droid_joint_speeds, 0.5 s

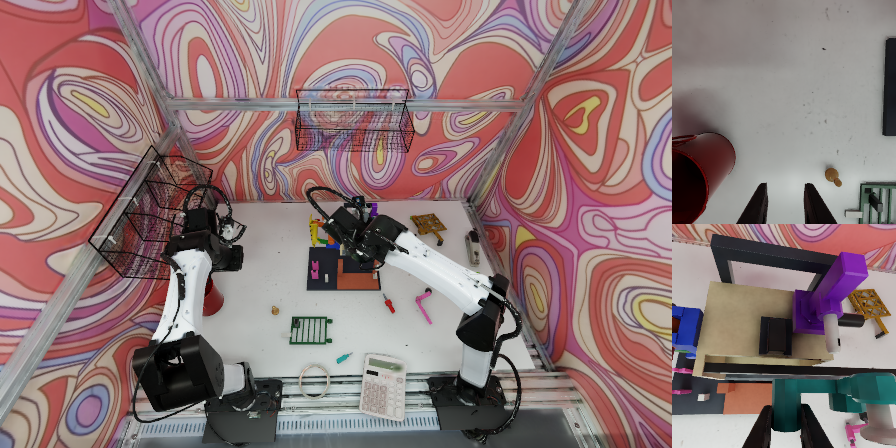R joints 54 109 114 -70 41 40, 342 -31 271, 70 -15 -70, -1 -98 19, 17. L joints 12 79 74 -61 7 11, 309 348 201, 41 -4 -91, 0 -100 5, 22. Camera -123 65 890, 64 -2 -77, -2 -100 1

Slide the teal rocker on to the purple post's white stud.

[-0.03, 0.04, 0.05, -0.02, -0.02, -0.02, 1.00, 0.00, 0.00, 0.00, 0.00, 0.00, 0.00, 0.75]
